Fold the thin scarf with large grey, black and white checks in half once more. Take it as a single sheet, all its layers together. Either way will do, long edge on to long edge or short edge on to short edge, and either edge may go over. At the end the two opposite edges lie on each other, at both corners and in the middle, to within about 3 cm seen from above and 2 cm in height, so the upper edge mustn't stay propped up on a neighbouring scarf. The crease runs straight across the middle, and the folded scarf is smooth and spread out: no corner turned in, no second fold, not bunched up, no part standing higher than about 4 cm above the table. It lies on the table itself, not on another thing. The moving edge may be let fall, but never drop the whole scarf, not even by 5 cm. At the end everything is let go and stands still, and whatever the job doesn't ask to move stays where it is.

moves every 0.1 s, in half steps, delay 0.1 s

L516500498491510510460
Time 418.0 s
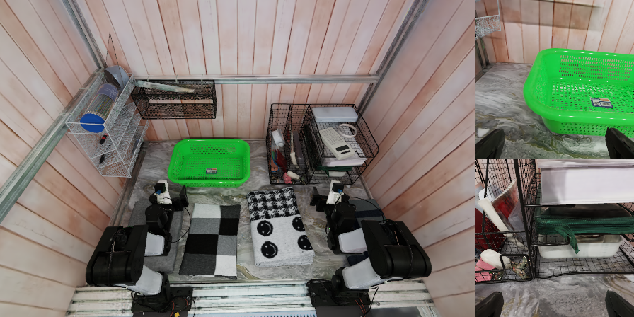C550 R589693368509518598600499491088 L429689366499513599600492502088

L533502496484520519460
L547500494478530526476
L555504497473536530500
L563518496466540533500
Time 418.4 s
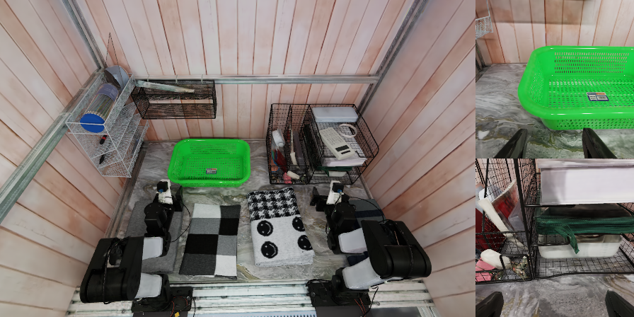C550 R589693368509518598600499491088 L433686366506518598600502493045

L564530492462540535500
L564534487460540535500
L561534484462540535500
L560530483463540536500
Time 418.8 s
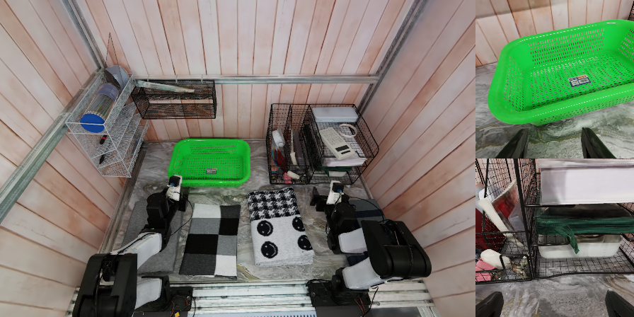C550 R589693368509518598600499491088 L442688366520535592595515474045

L557526481465540536500
L556524480467540535500
L554522478467540535500
L551528477466540533500
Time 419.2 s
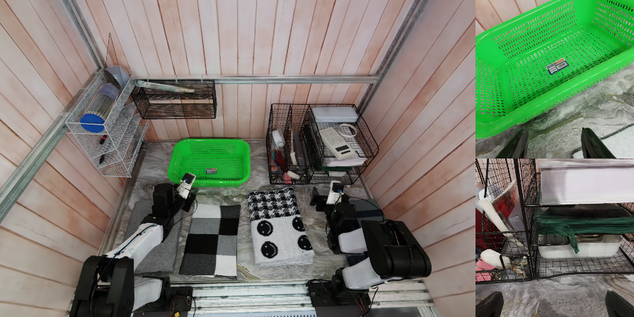C550 R589693368509518598600499491088 L450690365528552581585525454045

L551532477464540534500
L548536474462540535500
L545534473464540534500
L540532476465538536500
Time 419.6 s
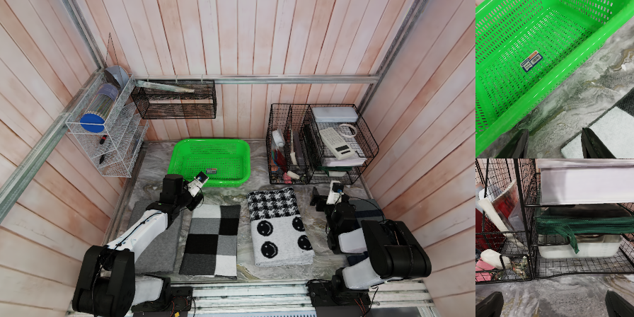C550 R589693368509518598600499491088 L457692365533566568572529437045

L535532473465538536500
L533534474465536536500
L527534472467536535500
L523536471465536537500
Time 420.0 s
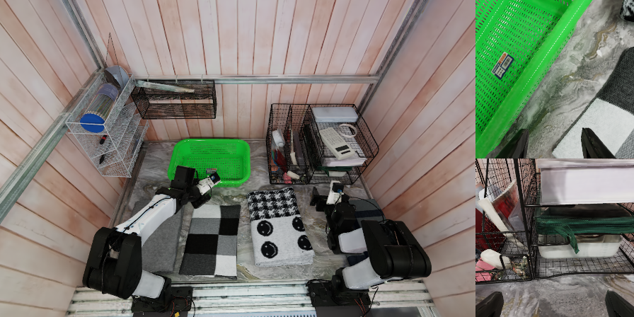C550 R589693368509518598600499491088 L464696364532580551554529421045

L521536472465536537500
L517536472465536537500
L514538471465536537500
L507540469465536537500
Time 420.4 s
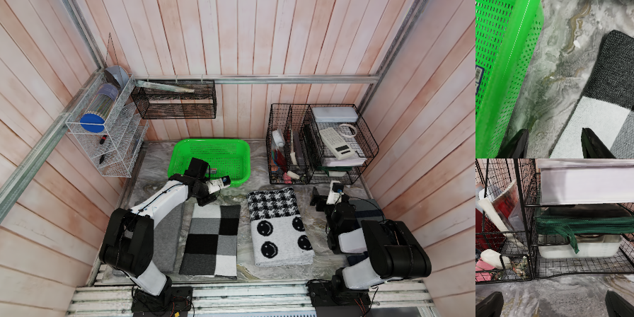C550 R589693368509518598600499491088 L470701363525592532532523408045

L505540470465538537500
L500538468465536536500
L496534469468532532500
L491528467471528529500
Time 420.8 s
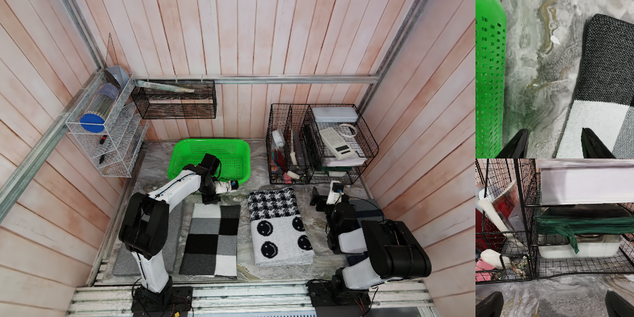C550 R589693368509518598600499491088 L473706363515598517512515402045

L489524468474524526500
L488520470477520522500
L490520474478518522500
L490520474478518520500
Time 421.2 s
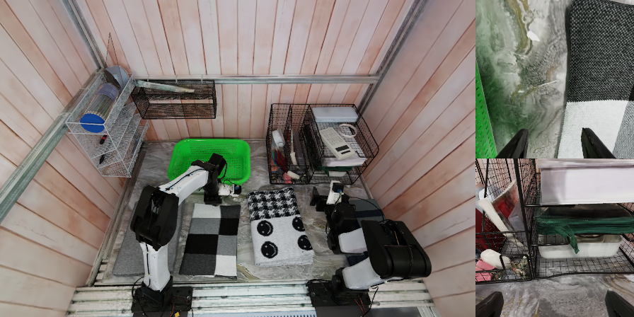C550 R589693368509518598600499491088 L473710362506599508501508400045

L490518476480516519500
L490510474482512514500
L490504474485508510500
L490500476488504507500
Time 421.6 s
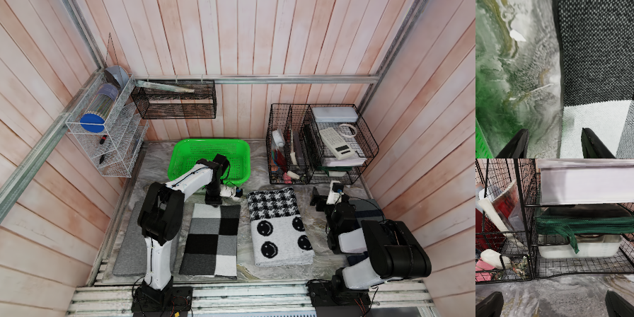C550 R589693368509518598600499491088 L473712362502600504495504400045

L494500479488504507500
L494500479490502506500
L494500481490502506500
L493502483491502504500
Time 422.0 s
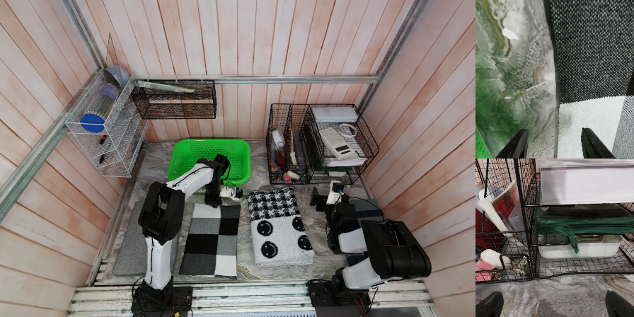C550 R589693368509518598600499491088 L472712360500600501494501400045

L496502491
L499502496
hold
hold
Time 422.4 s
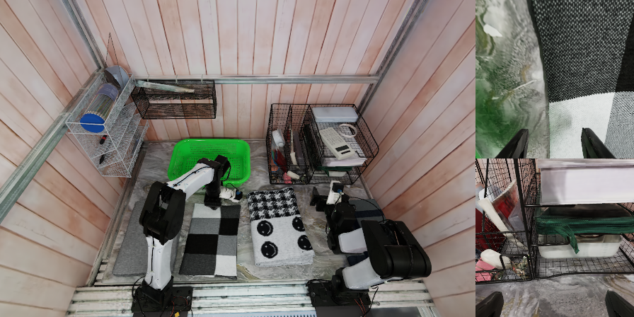C550 R589693368509518598600499491088 L472712359498600498493498400045

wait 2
L503504503
L506510504
L509512505502498499500
L511514506
L514514507
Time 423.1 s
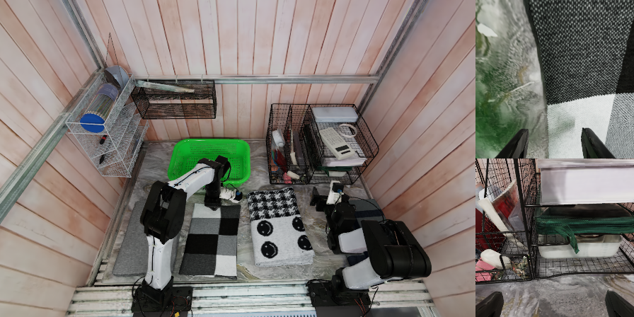C550 R589693368509518598600499491088 L472714359498600497493497400045

L512514508506498498500
L510516509506498498500
L507520508506498498500
L506522504
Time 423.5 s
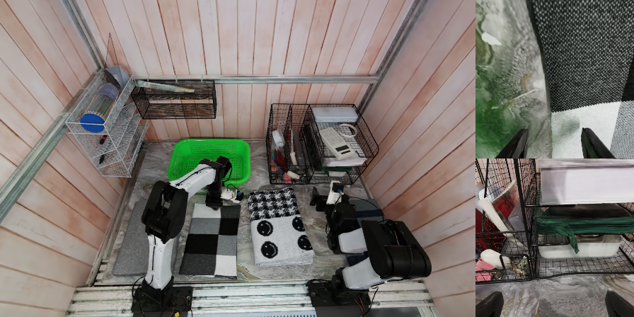C550 R589693368509518598600499491088 L473714360499600499492499400045

L504526499
L504528499
L504524499
L502526499
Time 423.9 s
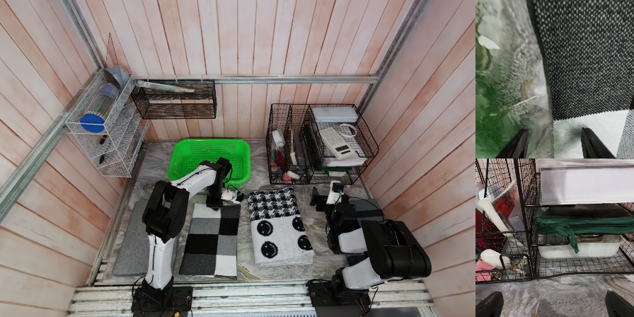C550 R589693368509518598600499491088 L473717360499600499492499400045

L502528499
L502530499
L500500500500500500500
hold
L500498500
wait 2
L500500500500500500460
L500500500500500500460
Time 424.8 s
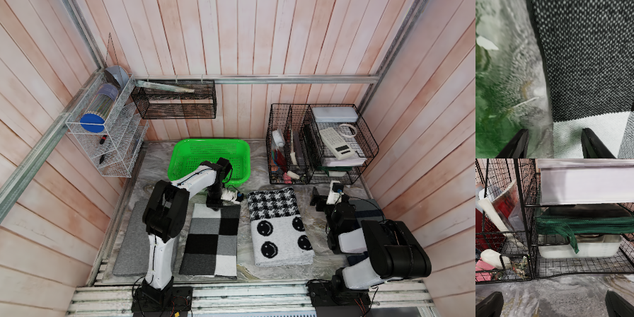C550 R589693368509518598600499491088 L473717360499600499492499400024

L501500502500500500475
L501502502502500499491
L501502502502500499491
L501502502502500499491
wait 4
L499478498504498499491
L500454496506496500491
L500422483510496498491
L498392468514498499491
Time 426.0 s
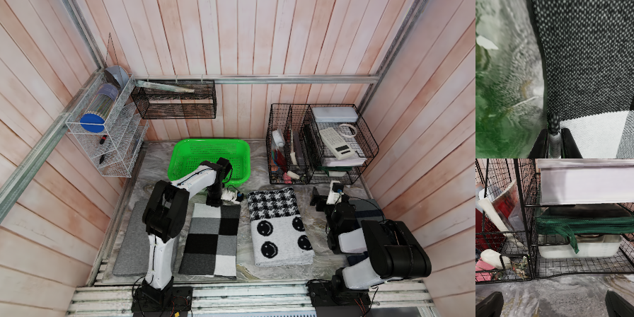C550 R589693368509518598600499491088 L473715360499600500492500400009

L497372443519498499491
L493372423519496499491
L489390403522496500491
L486402394523494499491
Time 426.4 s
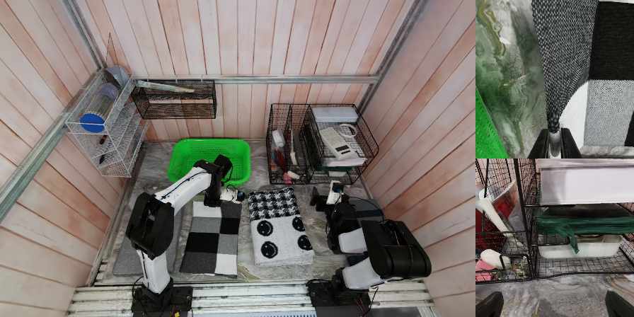C550 R589693368509518598600499491088 L474697351501599511490512401009

L484428395522492500491
L484444405522492500491
L483458414520490501491
L486472415520490501491
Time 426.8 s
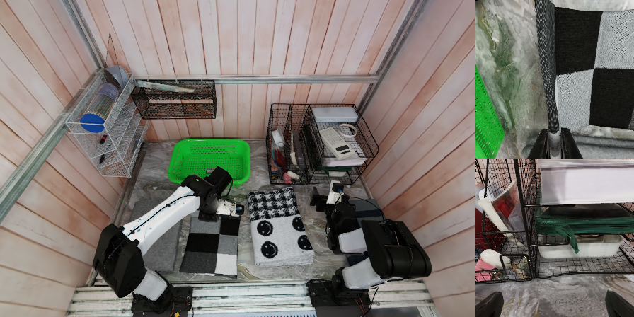C550 R589693368509518598600499491088 L473688334502597523489523403009

L485480413521490498491
L483486414521488498491
L482494417521488498491
L484502422523486497491
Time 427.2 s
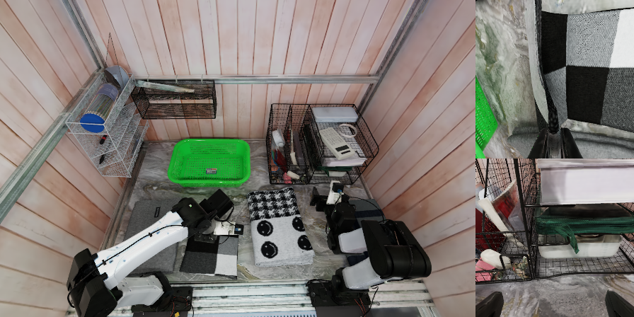C550 R589693368509518598600499491088 L473687319503595532487532406009

L483510425523486497491
L483520431523484497491
L481526436524482495491
L483530447524482495492
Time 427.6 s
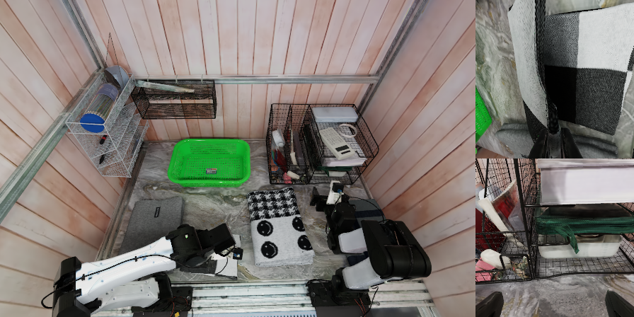C550 R589693368509518598600499491088 L472691304503592540485540410009

L484538455523480493491
L485544463525480492491
L487542473524480490492
L492540486524480490491
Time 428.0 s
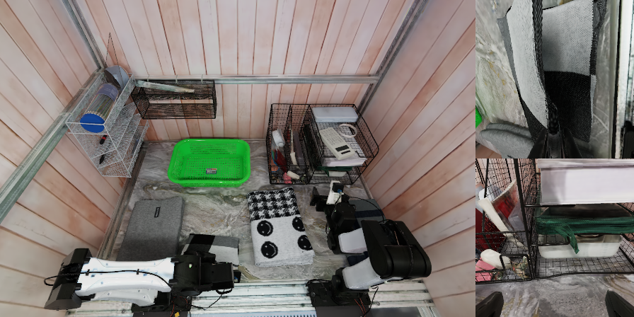C550 R589693368509518598600499491088 L470701293502588547484546413009

L497534497521480487492
L501532502519484488492
L500526504517488489492
L501516508514490492492
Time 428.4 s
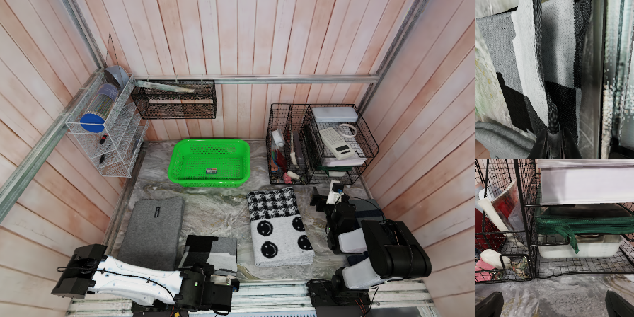C550 R589693368509518598600499491088 L470707291501586551488551415009

L500510511514492492492
L501506513512492493492
L500508511513494495492
L501508513513494495492
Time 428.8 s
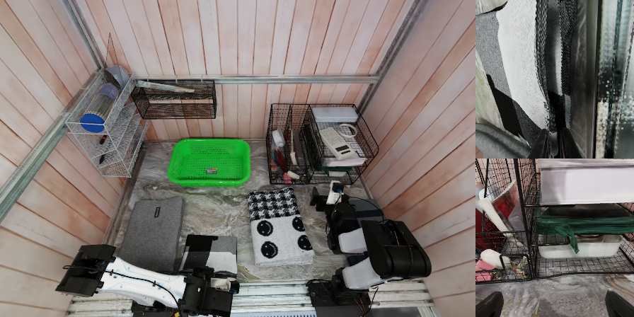C550 R589693368509518598600499491088 L470711290502585553491553416009

L499508513513496495492
L499506513511496496492
L499500513511496496492
L499496513512496497492
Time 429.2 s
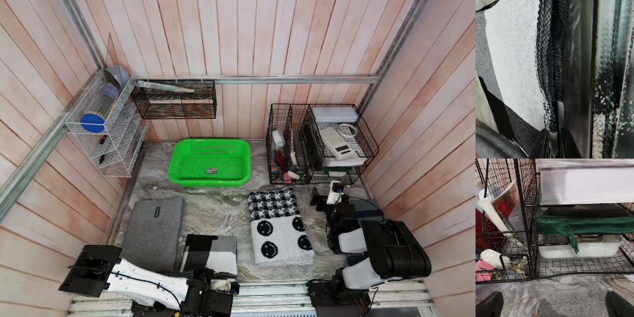C550 R589693368509518598600499491088 L470714290502584554492554416009

L499492513511496496492
L499490513511496496492
L499490513509498496492
L499488513509498496492
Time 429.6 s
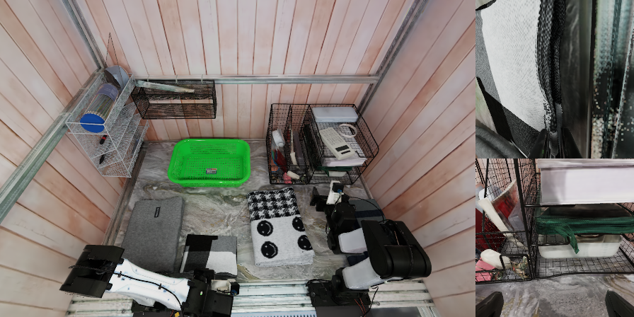C550 R589693368509518598600499491088 L470714290502584554492554416009

L498490512510498498492
L499490509507498497492
L499494507
L497496503
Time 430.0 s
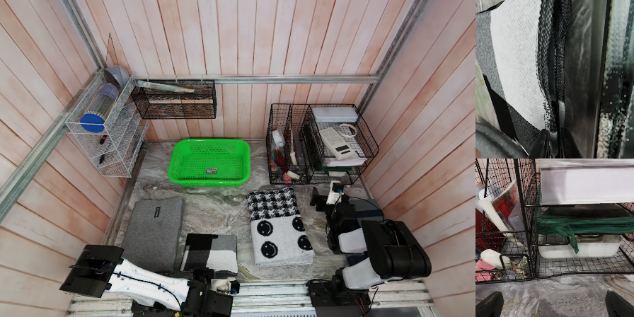C550 R589693368509518598600499491088 L470713291503582557494557418009

L496498501
L496500500
L496500500
L496500500
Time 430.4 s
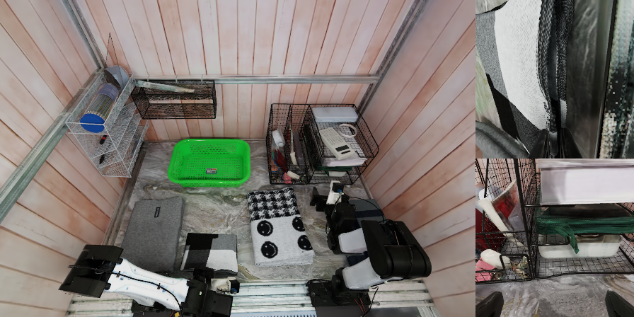C550 R589693368509518598600499491088 L470713292503581558494558419009

L496502500
L496502500
hold
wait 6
L501500497497500503537
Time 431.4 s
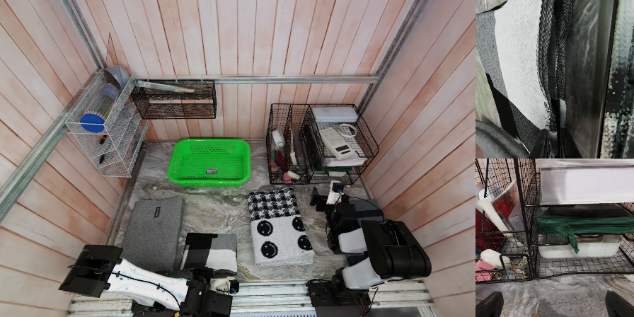C550 R589693368509518598600499491088 L470713292503581558494558419009

L500500496498502505537
L502498488497502503526
L506494483
L508482471493500499500
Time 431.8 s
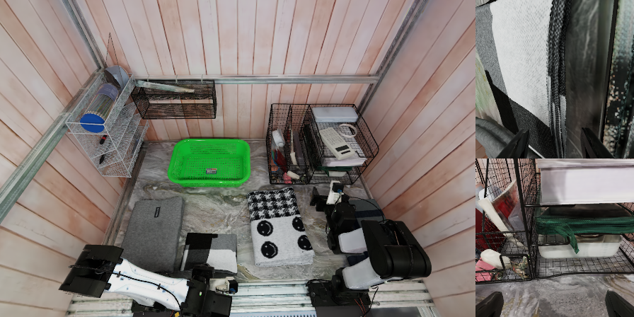C550 R589693368509518598600499491088 L468713292501581559491559419044

L510470461492498497500
L510440460481496497500
L504418462471494499500
L500394472464494501500
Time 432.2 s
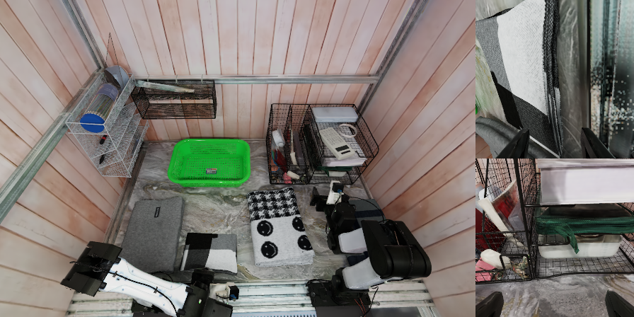C550 R589693368509518598600499491088 L470705286503584555491555417044

L493386481459496506500
L486424486470500510500
L483466485479504513500
L483498483486508514500
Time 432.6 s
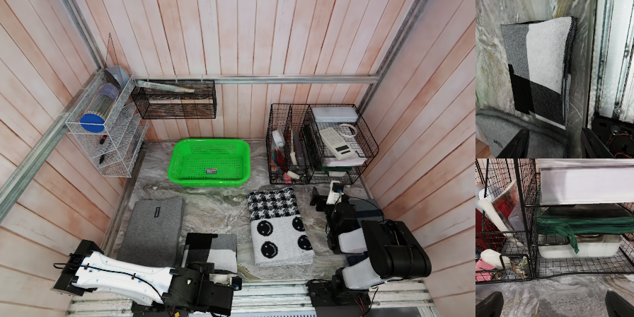C550 R589693368509518598600499491088 L470690286502590543496543410044

L494502485490506508500
L504500488492504501500
L509500490493502499500
L510498492495502498500
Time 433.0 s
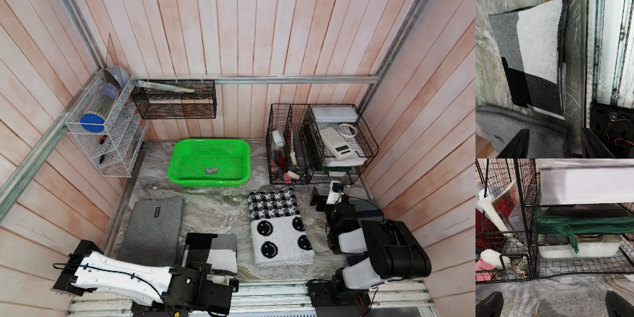C550 R589693368509518598600499491088 L468691285499591541492541409044

L510498494
L509498496
L508498499
L506498500
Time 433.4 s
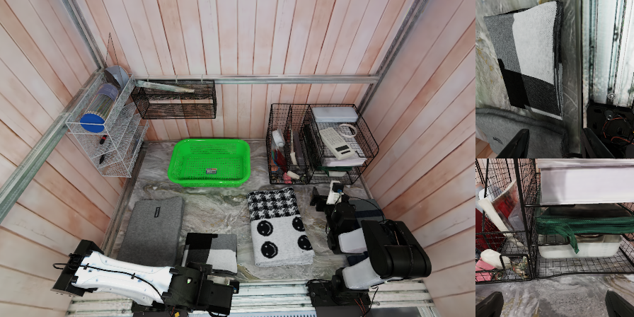C550 R589693368509518598600499491088 L469691284499592539491539408044

L506498500
L504500500
hold
hold
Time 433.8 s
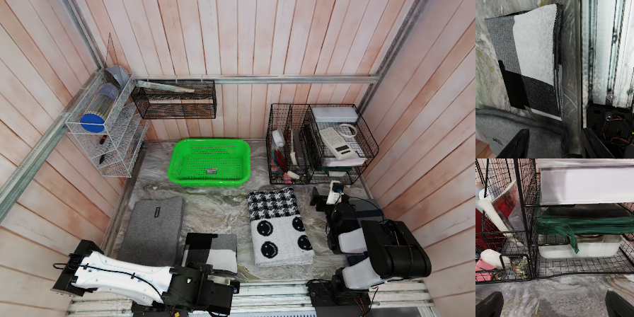C550 R589693368509518598600499491088 L470691284500592539492539408044

hold
hold
hold
hold
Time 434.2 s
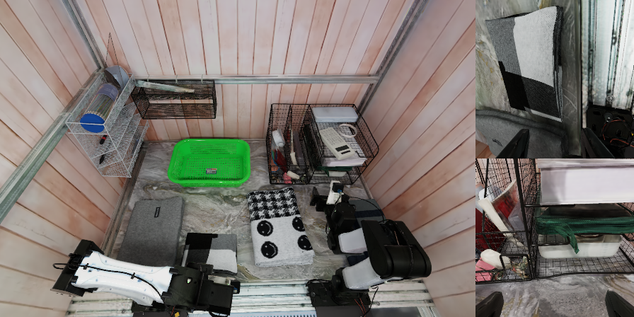C550 R589693368509518598600499491088 L470691284500592539492539408044

hold
hold
hold
hold
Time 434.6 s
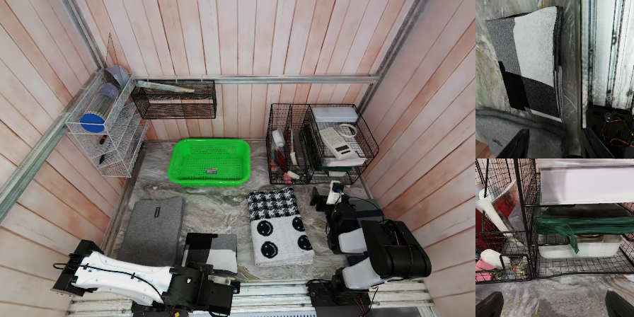C550 R589693368509518598600499491088 L470691284500592539492539408044

hold
hold
hold
hold
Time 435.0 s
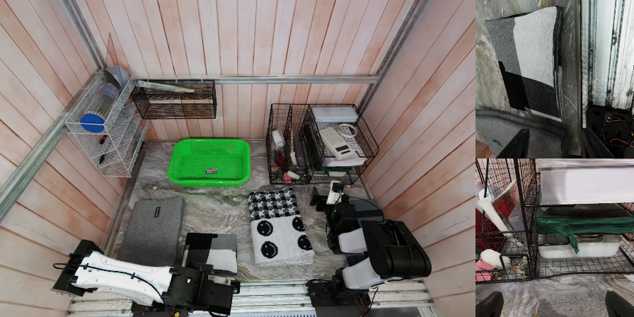C550 R589693368509518598600499491088 L470691284500592539492539408044

hold
hold
hold
hold
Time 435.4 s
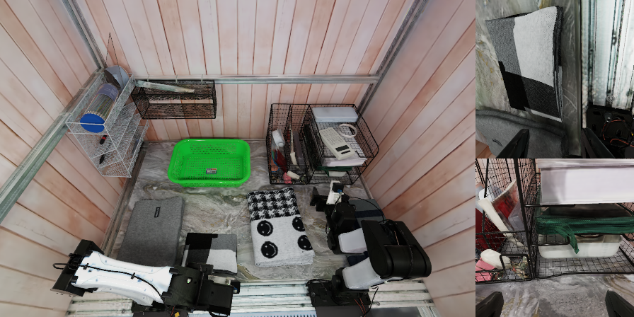C550 R589693368509518598600499491088 L470691284500592539492539408044

done
